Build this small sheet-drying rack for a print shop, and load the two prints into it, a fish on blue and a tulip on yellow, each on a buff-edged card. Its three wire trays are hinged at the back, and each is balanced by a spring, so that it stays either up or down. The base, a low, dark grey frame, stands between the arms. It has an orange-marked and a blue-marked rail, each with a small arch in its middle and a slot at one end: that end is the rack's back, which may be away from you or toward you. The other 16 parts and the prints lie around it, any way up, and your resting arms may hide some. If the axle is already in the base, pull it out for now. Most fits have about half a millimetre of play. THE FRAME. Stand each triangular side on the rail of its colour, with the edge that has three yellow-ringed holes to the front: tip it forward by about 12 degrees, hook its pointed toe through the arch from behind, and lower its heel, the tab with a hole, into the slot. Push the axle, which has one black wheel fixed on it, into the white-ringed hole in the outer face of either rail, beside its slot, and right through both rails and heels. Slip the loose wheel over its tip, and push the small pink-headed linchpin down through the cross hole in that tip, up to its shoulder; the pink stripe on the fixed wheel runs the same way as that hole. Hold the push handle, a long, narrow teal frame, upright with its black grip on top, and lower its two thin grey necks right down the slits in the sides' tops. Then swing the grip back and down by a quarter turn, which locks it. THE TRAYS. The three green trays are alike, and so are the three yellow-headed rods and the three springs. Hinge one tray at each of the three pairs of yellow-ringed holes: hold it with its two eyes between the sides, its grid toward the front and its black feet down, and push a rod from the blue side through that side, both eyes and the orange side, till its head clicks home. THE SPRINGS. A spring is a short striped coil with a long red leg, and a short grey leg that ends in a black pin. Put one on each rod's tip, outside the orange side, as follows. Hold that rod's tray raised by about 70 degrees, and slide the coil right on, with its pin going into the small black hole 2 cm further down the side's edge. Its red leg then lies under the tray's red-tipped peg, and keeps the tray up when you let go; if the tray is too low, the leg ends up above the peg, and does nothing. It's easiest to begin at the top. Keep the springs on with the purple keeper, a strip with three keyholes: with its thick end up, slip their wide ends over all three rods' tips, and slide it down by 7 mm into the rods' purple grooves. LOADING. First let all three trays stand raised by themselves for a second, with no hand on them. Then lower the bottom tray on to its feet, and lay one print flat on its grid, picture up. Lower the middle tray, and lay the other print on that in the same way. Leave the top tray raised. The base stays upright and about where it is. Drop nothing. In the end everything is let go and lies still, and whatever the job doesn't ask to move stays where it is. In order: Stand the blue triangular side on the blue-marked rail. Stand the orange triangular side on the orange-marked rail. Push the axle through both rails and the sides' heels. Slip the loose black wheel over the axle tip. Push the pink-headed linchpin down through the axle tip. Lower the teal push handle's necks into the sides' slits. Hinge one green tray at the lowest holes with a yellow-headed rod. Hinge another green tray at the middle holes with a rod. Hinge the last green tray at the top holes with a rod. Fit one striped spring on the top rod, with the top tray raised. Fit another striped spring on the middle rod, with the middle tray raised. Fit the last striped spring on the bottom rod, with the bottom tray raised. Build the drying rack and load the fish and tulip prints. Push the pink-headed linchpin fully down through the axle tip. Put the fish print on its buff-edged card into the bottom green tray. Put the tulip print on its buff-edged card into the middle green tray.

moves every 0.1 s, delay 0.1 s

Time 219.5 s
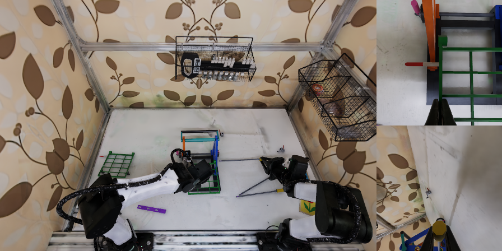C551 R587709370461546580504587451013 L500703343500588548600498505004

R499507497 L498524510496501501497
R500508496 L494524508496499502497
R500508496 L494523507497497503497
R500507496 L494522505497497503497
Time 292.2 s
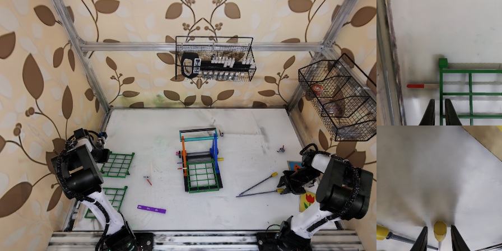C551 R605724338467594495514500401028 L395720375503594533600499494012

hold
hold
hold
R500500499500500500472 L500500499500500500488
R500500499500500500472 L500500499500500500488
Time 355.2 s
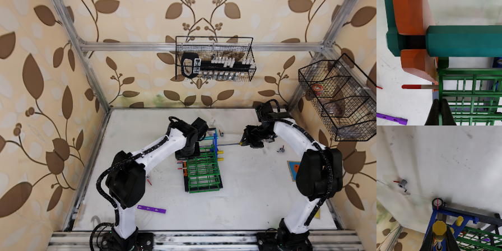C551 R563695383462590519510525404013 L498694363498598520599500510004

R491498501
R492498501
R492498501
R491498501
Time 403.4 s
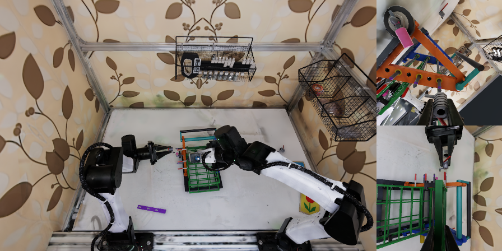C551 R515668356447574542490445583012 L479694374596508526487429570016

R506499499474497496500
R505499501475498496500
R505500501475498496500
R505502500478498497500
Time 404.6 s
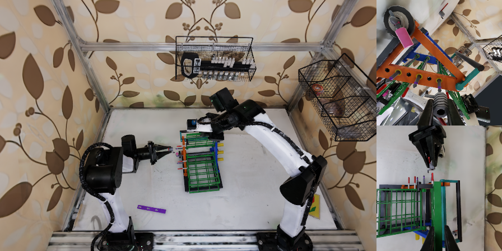C551 R513660370448582525492466594012 L480694374596508526487429570016

R502508488493497499500
R502508490494498499500
R502505494496499499500
R502504497
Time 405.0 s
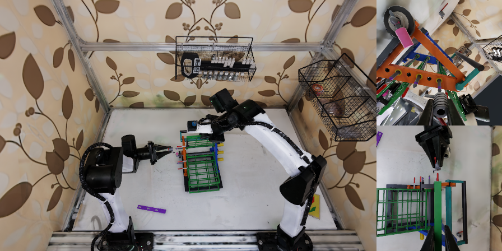C551 R513661367448583520490471595012 L480694374596508526487429570016

R501503499
R501502500
hold
hold
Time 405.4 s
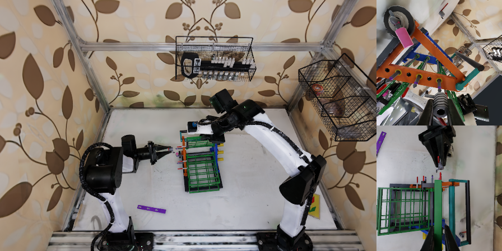C551 R514662367449584519490473596012 L480694374596508526487429570016

hold
L502501499500501502490
L505503499499502503490
L504502499500502503490
L505496503503502503490
L504491505505501503490
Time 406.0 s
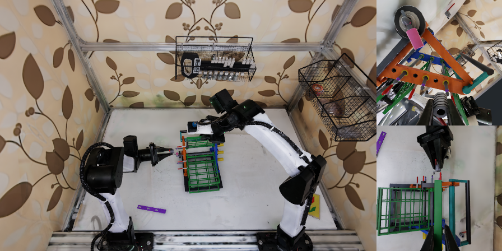C551 R514662367449584518490473596012 L481697372597511523490432572016

L505489506505501502490
L505488506505500501490
L504487507505499501490
R500498501 L504487507505499501490
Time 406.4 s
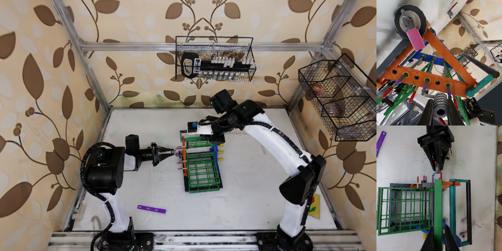C551 R514662367449584518490473596012 L483697372597512522492431572016

L505487508505499501490
L506487508505499501490
L507487508505498500490
L508487508505498500490
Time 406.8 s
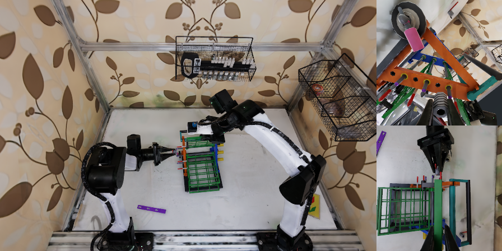C551 R514662367449584518490473596012 L485697372597512522493431572016

L506488508505498500490
L506489508505498500490
L500500500500500500490
L500500500
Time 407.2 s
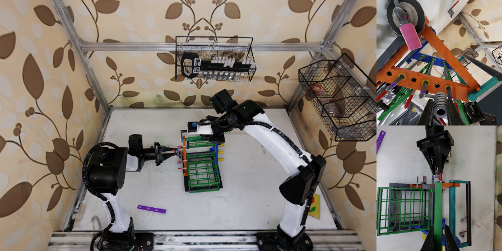C551 R514662367449584519490473596012 L486697372597513522492433574016

hold
hold
L497500500
L494501499500500500490
L492501498
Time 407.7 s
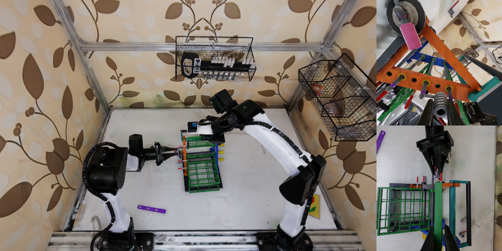C551 R514662367449584519490473596012 L486697372597513521493432573016

L491500497
L489497499501501499490
L489495501503500499490
L489493505505499499490
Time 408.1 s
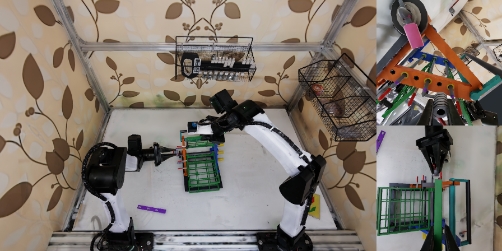C551 R514662367449584519490472596012 L485697371597512520493432573016

L490491508507499499490
L493490509505499500490
L498489509504500500490
L500489507503500500490
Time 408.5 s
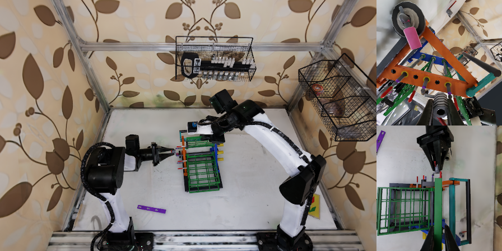C551 R514662367449584519490472596012 L483696373597511522492430571016

L501490506503500500490
L501491505
L500491505
L499491505
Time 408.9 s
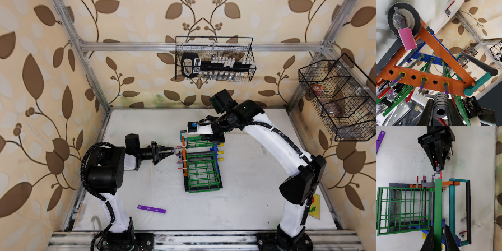C551 R514662367449584519490472596012 L483696373597511522492430571016

L499491505
L499491505
L499491505
L499492505
L500493504
L500495502
L500496501
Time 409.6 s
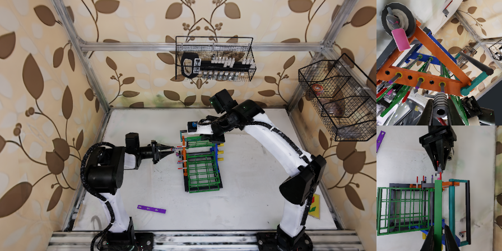C551 R514662367449584519490472596012 L483695374597511522492429570016

L500496501
L500497501
hold
hold
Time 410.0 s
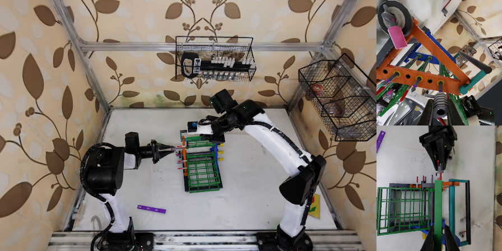C551 R514662367449584519490472596012 L483694374597510522492429569016

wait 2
L501500501
L502500501
L503500501
L504501500
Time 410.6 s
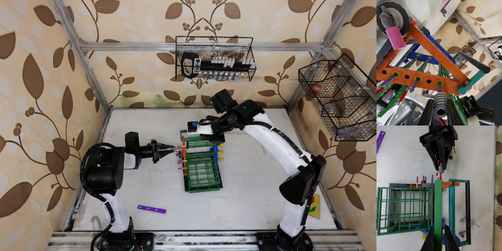C551 R514662367449584519490472596012 L483694375597510523492428569016

L505501500
L506502500
L508502500
L509502500
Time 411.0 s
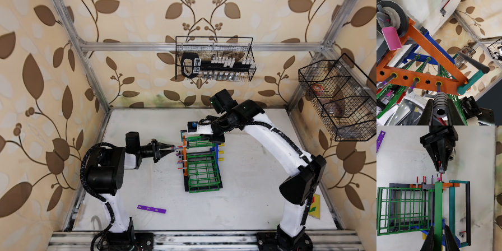C551 R514662367449584519490472596012 L483694375597511523491429570016

L500500500500500500490
L500500500
hold
hold
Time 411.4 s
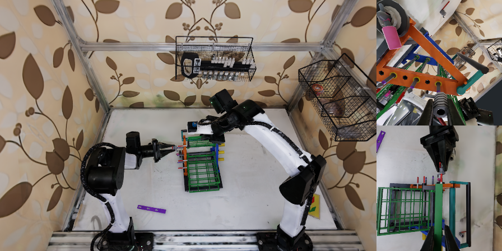C551 R514662367449584519490472596012 L484694375597511524491429570016

hold
L500501498
L500501498
L500502498
L500502497
L500503497
L500503496
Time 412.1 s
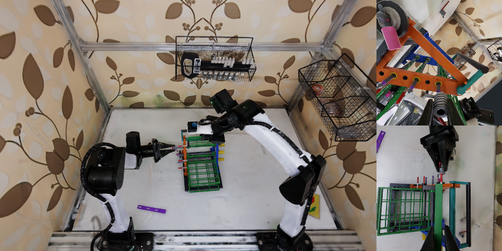C551 R514662367449584519490472596012 L484694375597511524491428569016

L500503496
L501503496
L501503496
L500503496
L500503497
L500503497
L501503496
L500503497
L500503498
L500502500
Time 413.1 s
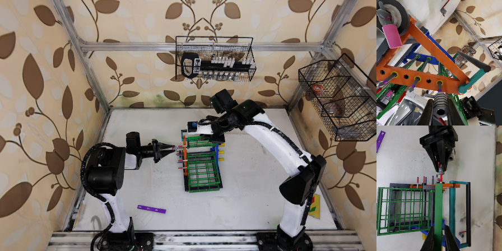C551 R514662367449584519490472596012 L484694374597510523492428569016

L500502500
L500502500
L500502500
L500502500
L500502500
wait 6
L501501501
L502501500
L503501501499501500490
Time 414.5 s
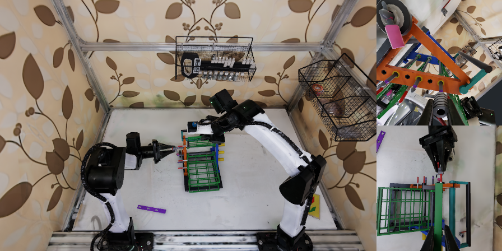C551 R514662367449584519490472596012 L484694374597511522492428569016

L504500501
L505500502
L506499503500501501490
L508499504
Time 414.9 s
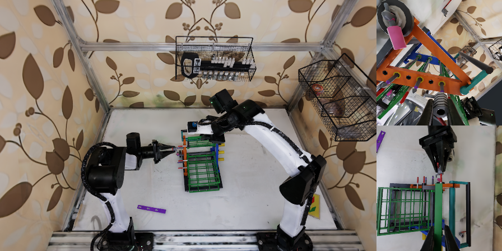C551 R514662367449584519490472596012 L484695374597511522492428569016

L510499504
L512499504
L512500503
L512500503
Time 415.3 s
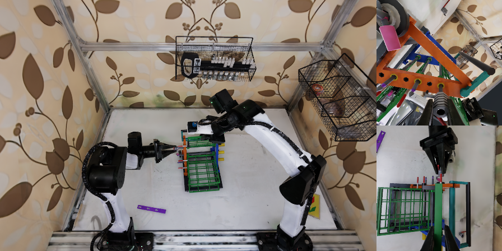C551 R514662367449584519490472596012 L486694375597511522493427568016

L511500503498500501490
L510500503
L509500503
L508500503
